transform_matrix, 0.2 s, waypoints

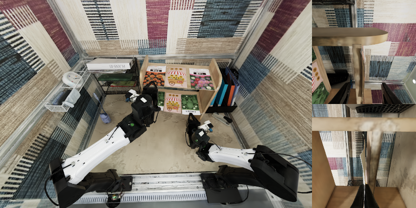R 328 -168 219, 99 -12 2, 1 -1 -100, 2. L 363 68 433, 99 -14 2, -2 0 100, 47. Camera -41 58 799, 63 -1 -78, -3 -100 -1
right matrix: -0.116 0.014 0.993 0.328 -0.993 -0.015 -0.116 -0.168 0.013 -1.000 0.016 0.219; gripper: 0.002
left matrix: 0.137 -0.017 0.990 0.363 0.991 0.003 -0.137 0.068 -0.001 1.000 0.017 0.433; gripper: 0.047

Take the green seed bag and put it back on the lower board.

right matrix: -0.142 0.014 0.990 0.336 -0.990 0.000 -0.142 -0.172 -0.002 -1.000 0.014 0.215; gripper: 0.000
left matrix: 0.153 -0.011 0.988 0.376 0.988 0.001 -0.153 0.064 0.001 1.000 0.011 0.429; gripper: 0.048
